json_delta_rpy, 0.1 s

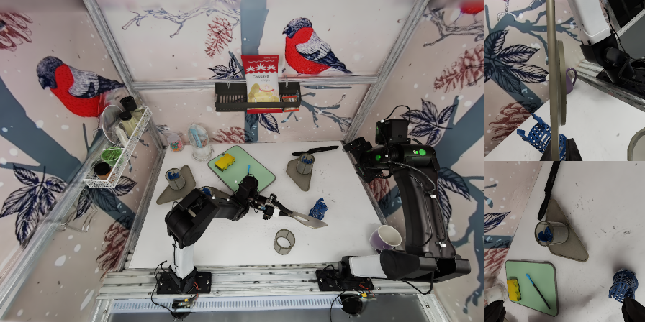R 317 -321 338, 61 2 -79, -69 -48 -55, 88. L 199 -101 173, -38 -92 -6, -74 34 -59, 5. Camera -131 70 880, 65 1 -76, -1 -100 -2

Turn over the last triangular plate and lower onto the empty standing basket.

{"right": {"grip": 1.00}, "left": {"position": {"x": 4.5, "y": -6.7, "z": 4.8}, "rotation": {"roll": 3.5, "pitch": 9.0, "yaw": -0.2}, "grip": 0.00}}
